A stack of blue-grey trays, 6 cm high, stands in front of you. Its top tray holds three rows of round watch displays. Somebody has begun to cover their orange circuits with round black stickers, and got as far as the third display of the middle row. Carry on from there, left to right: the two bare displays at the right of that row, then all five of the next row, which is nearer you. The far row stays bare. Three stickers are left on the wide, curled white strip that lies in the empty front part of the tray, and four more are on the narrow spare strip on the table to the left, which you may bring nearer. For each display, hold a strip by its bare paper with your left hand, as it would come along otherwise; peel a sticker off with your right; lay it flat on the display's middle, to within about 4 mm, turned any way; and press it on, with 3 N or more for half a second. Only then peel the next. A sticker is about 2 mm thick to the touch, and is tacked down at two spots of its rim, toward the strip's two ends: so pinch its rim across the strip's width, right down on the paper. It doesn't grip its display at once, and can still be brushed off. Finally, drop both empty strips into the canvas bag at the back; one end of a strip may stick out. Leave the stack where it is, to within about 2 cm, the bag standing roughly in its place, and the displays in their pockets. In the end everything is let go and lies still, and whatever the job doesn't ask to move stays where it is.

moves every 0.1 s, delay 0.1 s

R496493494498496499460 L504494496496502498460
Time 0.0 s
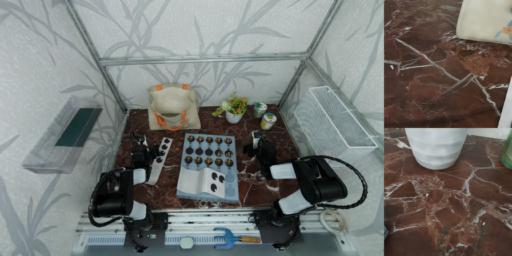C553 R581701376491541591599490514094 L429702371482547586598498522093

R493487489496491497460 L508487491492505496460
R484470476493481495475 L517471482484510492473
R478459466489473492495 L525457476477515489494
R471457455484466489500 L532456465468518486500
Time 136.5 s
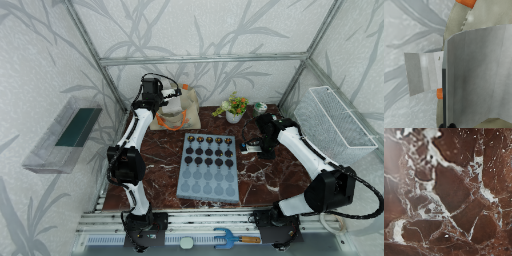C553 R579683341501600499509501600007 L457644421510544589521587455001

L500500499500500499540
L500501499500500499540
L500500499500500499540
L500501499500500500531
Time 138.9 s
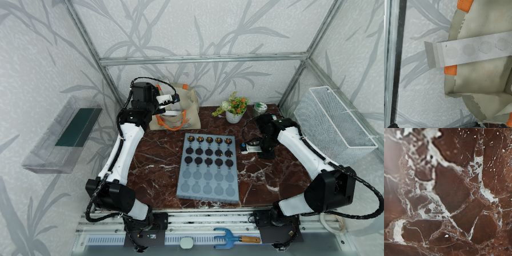C553 R579683341501600499509501600007 L458628394511543590521587456069

L499498498
L500496499
L500495499
L500494500
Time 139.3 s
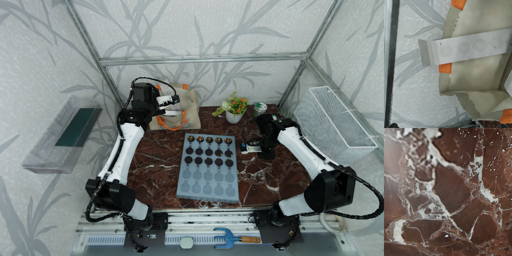C553 R579683341501600499509501600007 L458630394510545589521586454069

L500494500
L500494500
L500496500
L500497500
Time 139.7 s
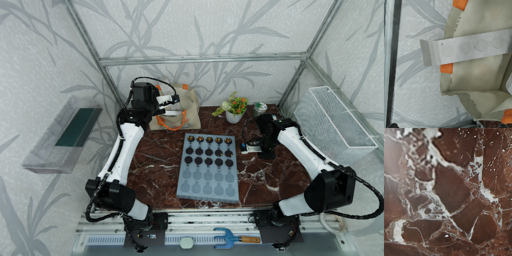C553 R579683341501600499509501600007 L458629394510544589521587455069

L500498500
L500498500
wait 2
R500500500500500500540
R500500500500500500540
R500500500500500500540
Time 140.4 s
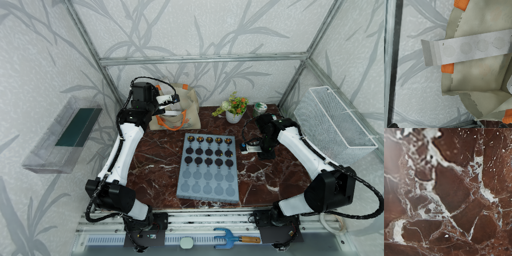C553 R579683341501600499509501600035 L458628394510544589521587455069

R500500500500500500525
R500500500500500500516
hold
hold
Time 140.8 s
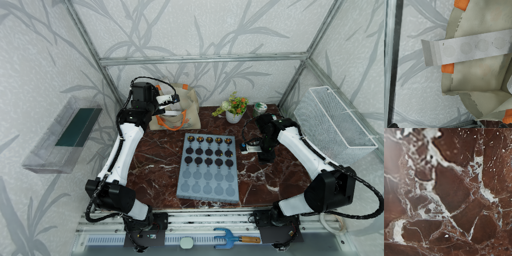C553 R579683341501600499509501600070 L458628394510544589521587455069

hold
hold
hold
hold
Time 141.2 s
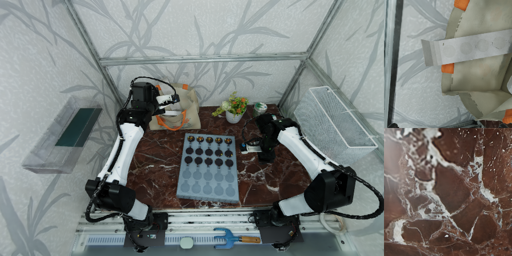C553 R579683341501600499509501600070 L458628394510544589521587455069

hold
hold
hold
hold
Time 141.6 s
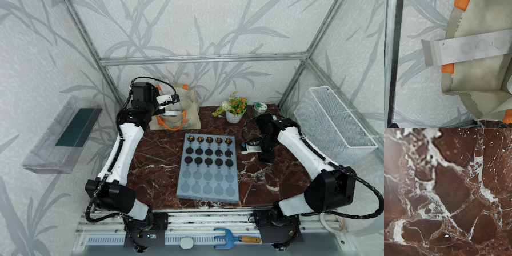C553 R579683341501600499509501600070 L458628394510544589521587455069

hold
hold
hold
hold
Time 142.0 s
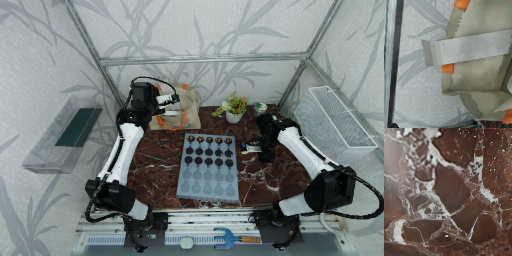C553 R579683341501600499509501600070 L458628394510544589521587455069

done
